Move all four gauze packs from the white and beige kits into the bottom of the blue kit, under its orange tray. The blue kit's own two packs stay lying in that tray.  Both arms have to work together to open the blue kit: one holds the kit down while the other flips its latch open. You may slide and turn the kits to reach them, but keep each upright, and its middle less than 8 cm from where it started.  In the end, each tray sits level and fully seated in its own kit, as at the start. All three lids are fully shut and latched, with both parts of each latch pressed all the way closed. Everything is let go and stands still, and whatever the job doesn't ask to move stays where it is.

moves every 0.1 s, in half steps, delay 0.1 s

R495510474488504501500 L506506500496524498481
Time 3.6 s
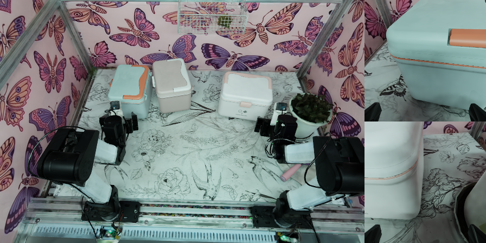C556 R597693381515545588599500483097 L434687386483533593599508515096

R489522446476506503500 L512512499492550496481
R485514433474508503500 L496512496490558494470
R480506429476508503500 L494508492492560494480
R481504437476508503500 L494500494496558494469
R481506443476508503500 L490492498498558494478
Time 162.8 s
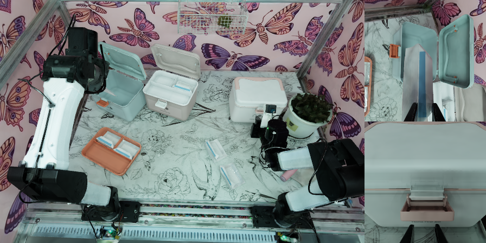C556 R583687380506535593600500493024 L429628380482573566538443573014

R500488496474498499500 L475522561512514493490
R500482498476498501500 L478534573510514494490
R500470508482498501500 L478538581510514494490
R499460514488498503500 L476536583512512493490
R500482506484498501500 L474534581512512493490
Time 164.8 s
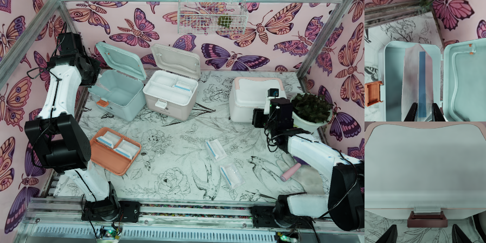C556 R583678380506556583600500493062 L414650406491576565539443572014

L502490498
L502494496
L502496496
L502496496
L502496496
L502496496
hold
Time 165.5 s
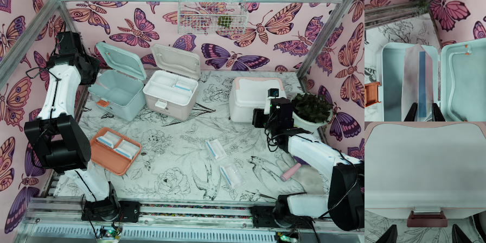C556 R583678380506556582600500493062 L414648406491574566539442571014

hold
L502504498
L502504498
L502504498
L502504498
L500504498
L500504498
L500504498
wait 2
R501486512518500501500 L508526538506496500490
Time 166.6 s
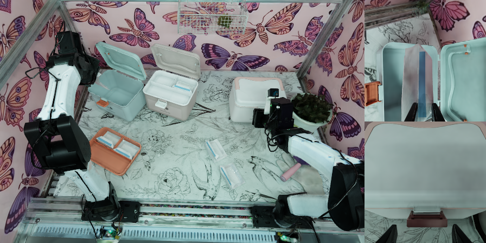C556 R583678380506556582600500493062 L414648406491574566539442571011

R499472522534500500500 L516550575512492501492
R501478522538500500500 L525582597512492499500
R501492514534500498500 L531616605506494498500
R500500500500500500500 L500500500500500500500
R500500500500500500500 L500500500500500500500
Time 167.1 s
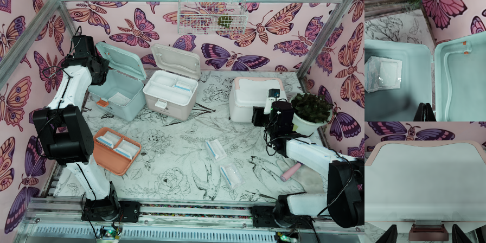C556 R583676383505544590600501494062 L419657416492572569540439569000

L496472492
R502502496 L498488508
R502502496 L496506510
R502504496 L496506510
R500502496 L498506510
R500502496 L498506510
R500502496 L498506510
R500504496 L496506510
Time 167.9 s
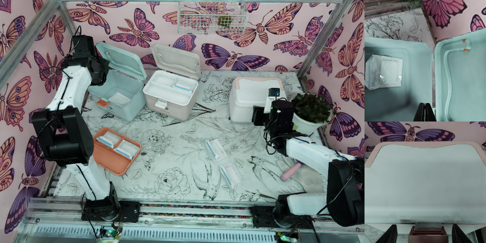C556 R583676384505545589600501494062 L419654415492572569540439568000

R500502496 L496508508
R500504496 L498508506
R500502496 L498504504
hold
hold
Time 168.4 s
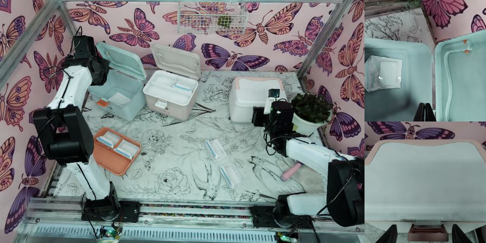C556 R583676383505545589600501494062 L419655416492572569540439568000

hold
hold
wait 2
L491532510496488510500
L483564521493478522500
L491594528489478523500
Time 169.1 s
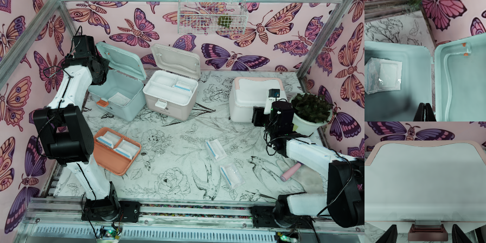C556 R583676383505545589600501494062 L417657418486571569540440569000

L505614530485484519500
L507612526489488513500
L507600524492492508500
R500496502 L507598512490494506500
R500492504504500500500 L506602504486496507500
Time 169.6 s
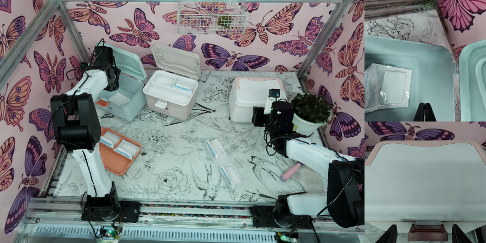C556 R583676383505545589600501494062 L420676423477575562542450576000

R500500500 L506600498480496509500
R500506496 L504594492477496511500
R502512494 L502584490477496511500
R502510494506500500500 L498570490479498511500
R502502500508500500500 L495560486479498513500
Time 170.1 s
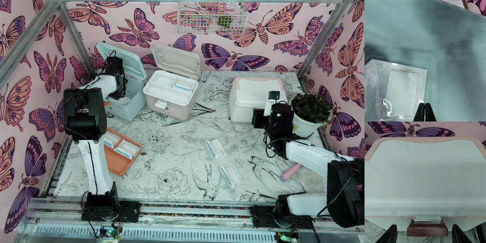C556 R583678382505544590600501494062 L421693424472580553543461581000

R500500504512500499500 L493560480477498513500
R500494508512500499500 L495562478477500513500
R500498508512500497500 L497562478477500511500
R500504510510500498500 L497554478480502509500
R502506508510500498500 L497546480482502509500
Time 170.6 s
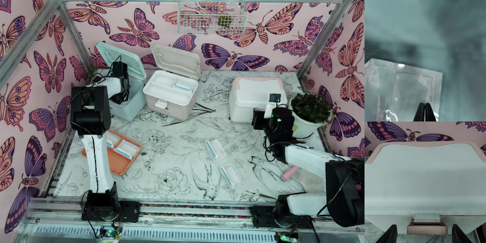C556 R583677382505538592600502494062 L420704424467583546544471585000

R502506508510502498500 L499536488488502505500
R502502508512502497500 L504534496494502502500
R502502510512502497500 L508526504502502498500
R506502510512502495500 L512526507506502496500
R504502510512502495500 L516526507508502492500
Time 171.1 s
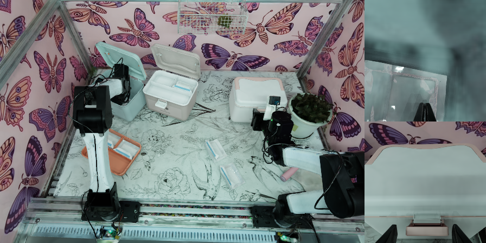C556 R583678383505532595600503494062 L420706426466582546544471585000

R504500508512502495500 L520526507509502490500
R504500508510502498500 L522534495503502488500
R506500508510502498500 L519542483498502490500
R504502508510502498500 L517522473494502490500
R504504506510502496500 L514502467490502492500
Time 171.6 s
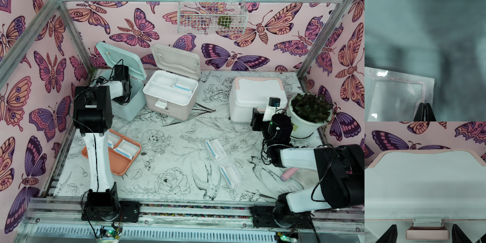C556 R583678383504526597600503495062 L421706429468579553544463582000

R504506506510502496500 L506484460486500495514
R504502508510502496500 L500468454484500499505
R504500508510502498500 L496462452482498505521
R504500506510502498500 L490460458481498511517
R506510504506504498500 L489452475487498513536
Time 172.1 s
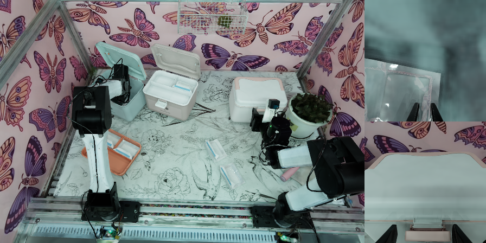C556 R583679384504520598600502495062 L421705426468581548544467584017

R506522502502504496500 L491446486491498514524
R506520502 L495456486494500510512
R506514502 L499468482494500508500
R504506502 L499480480494500506500
R504506502 L499478482496500504500
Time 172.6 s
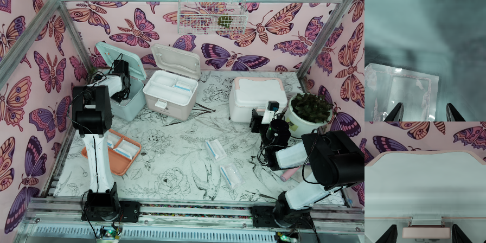C556 R584680384505518598600502494062 L419701425463581546544472585046

R504512502 L499478484
R506512502 L501478484
R504512502 L501478486
R502506502 L502484490
L500498490
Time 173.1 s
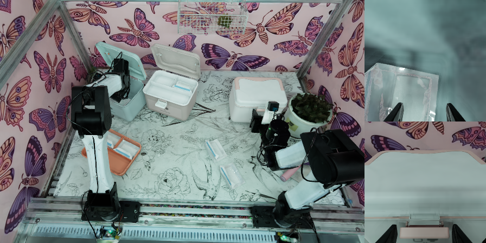C556 R584681384506519598600501493062 L419698425462581546545473585046

L500510492
L500514492
L500508498
L498506500
L498504502
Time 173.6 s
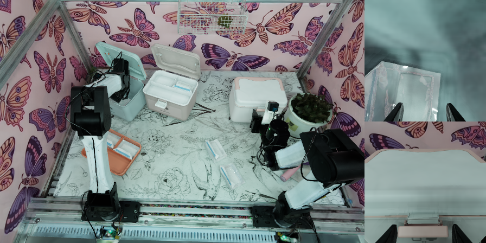C556 R584682384507519598600500493062 L419698423462581545545474585046

L500504502
L500504502
L500504502
L498504502
L500504502
L500504502
L500504502
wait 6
R500500500500498500460 L504514496494502496486
R500500500500498500460 L508526490490504492486
R500500500500500500460 L509534486486504491477
R498500500500500500460 L513538483483506489484
R500500500500500500460 L509536486484504491480
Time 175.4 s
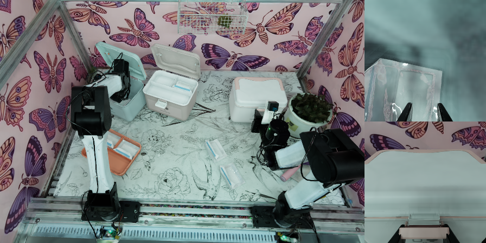C556 R584682385507519598600501493043 L420700423464583543545475586022

R502500500500500500460 L504530490486504493488
L500530492488502497490
L496532492490502498500
L496536492488500501500
L494538492488500501500
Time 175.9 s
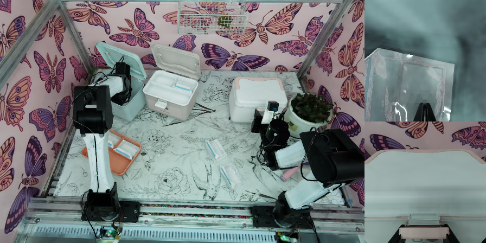C556 R584682385507519598600501493043 L421706421467586538546480586000

L494542492488500501500
L495554486484500501500
L497552484484500501500
L497552482484500499500
L501552476484500499500
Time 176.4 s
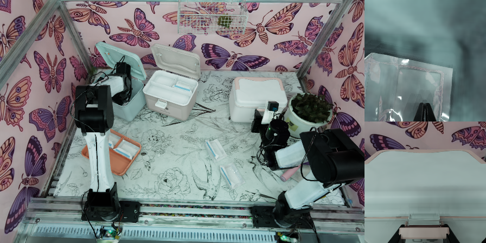C556 R584682385507519598600501493043 L421707423465586538546480586000

L501552476484500499500
L501552476484500499500
L501552476484500499500
L501552476484500499500
L501552476484500497500
R500524492480500501490 L501552476484500497500
R499548484460500500490 L501552476484500497500
R499548482452500500490 L503550482488502497500
R501548480450500500490 L505548488492502494500
R501548476450500500490 L508546490494502492500
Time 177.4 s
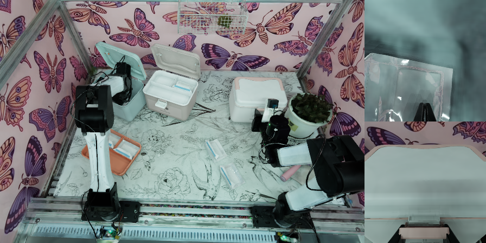C556 R584682385507527596600500493043 L421707423465585538546480586000

R501546474450498500490 L510546492494502492500
R501544472448498501490 L512544491496502490500
R500544468446498501490 L512544491496502490500
R500542466444498503490 L514542491495502488500
R500540462444498503490 L514542491495502488500
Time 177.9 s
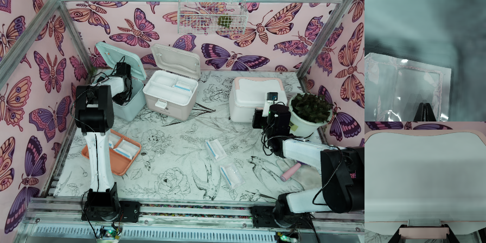C556 R584682385507546588600500493043 L421707425465584542546477586000

R500538458442498503490 L516540491497502486500
R500536456440498503490 L516540493497502486500
R500530460440498503490 L518538493497502486500
R500524466444500503490 L518536493497502484500
R500522468446500503490 L520536493497502484500
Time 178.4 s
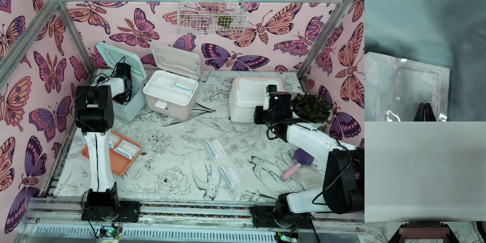C556 R584681383505568574600499493043 L421707427466582545546473584000

R500520466450500502490 L520536493497502484500
R500518466452500502490 L520534491497502484500
R500516466454500502490 L519534489497502484500
R500514466454500502490 L517536487495502486500
R500512466456500502490 L517536483493502486500
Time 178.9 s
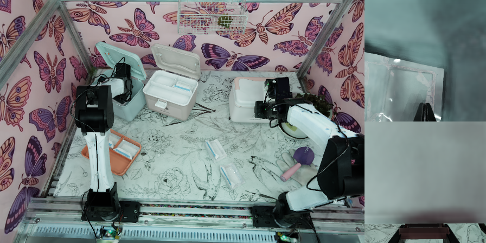C556 R584681383505583556600499493043 L422707429468581549546468583000

R500510462456500502490 L517536481491502486500
R500510458456500502490 L517534479489502487500
R500502466458500504490 L517532477489502487500
R501496476462500504490 L517528477489504487500
R500490492474500503490 L517518475491504486500
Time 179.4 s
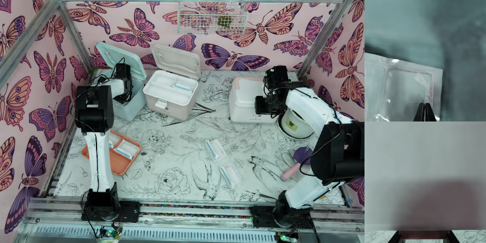C556 R584680383504592538600499493043 L422707429469581550545466583000

R500484508486500503490 L515508475491504486500
R499488512500500502490 L515500473491504486500
R499496516510500502490 L513490473493504488500
R501502516518502501490 L511480473496504490500
R501506520526502501490 L507472474496502492500
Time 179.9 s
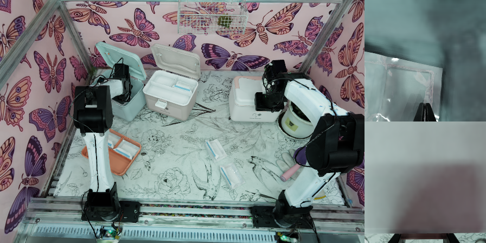C556 R584680384504594533600499493043 L423707429473581551544464582000

R501500518532502500490 L499466474496500496514
R501500514534500500490 L491460476496496500506
R499498512536500500490 L485458479496496506511
R499498512536500500490 L483458483496494510506
R499492514538502500490 L479454487499494514517
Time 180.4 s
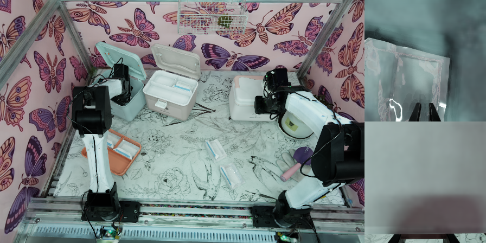C556 R585682386504587550600499494043 L424706425475584547545467583010

R501488516540502500490 L477452489499492516512
R501488514540502500490 L478450491499494518518
R498488510540502500490 L478448491499494520512
R498498498532502500490 L480446495501494518518
R497510486524502501490 L484444499503496518512
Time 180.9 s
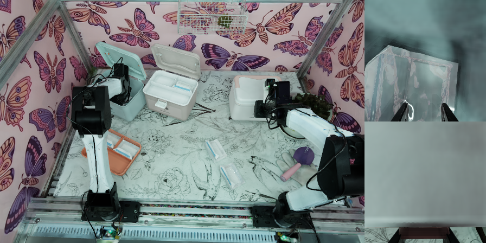C556 R585682387505574567600499494043 L421705422468584543544473586038

R499510484512502501490 L490442506507498514506
R499510486 L493442512509500512500
R497510484 L495444514508500510500
R497510484 L495442514510500508500
R499510484 L495444514510500508500
